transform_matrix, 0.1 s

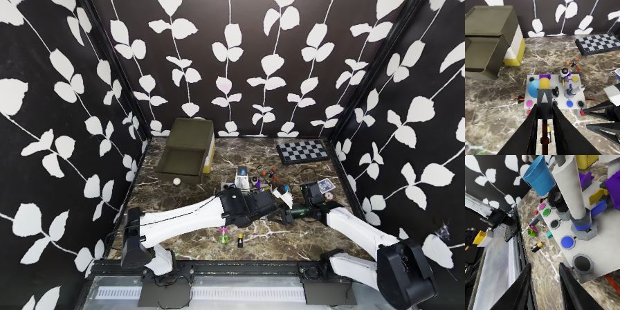R 187 -100 128, 4 88 -47, 73 -35 -58, 41. L 217 34 259, 75 1 -66, -2 -100 -3, 22. Camera -118 68 886, 63 -1 -77, 0 -100 1
right matrix: 0.678 0.734 0.041 0.187 0.324 -0.348 0.880 -0.100 0.660 -0.583 -0.474 0.128; gripper: 0.041
left matrix: 0.661 -0.016 0.750 0.217 -0.034 -0.999 0.009 0.034 0.750 -0.032 -0.661 0.259; gripper: 0.022

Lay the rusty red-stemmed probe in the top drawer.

right matrix: 0.734 0.660 0.162 0.177 0.260 -0.493 0.830 -0.090 0.628 -0.567 -0.533 0.142; gripper: 0.044
left matrix: 0.688 -0.071 0.722 0.234 -0.057 -0.997 -0.043 0.057 0.723 -0.012 -0.691 0.297; gripper: 0.011
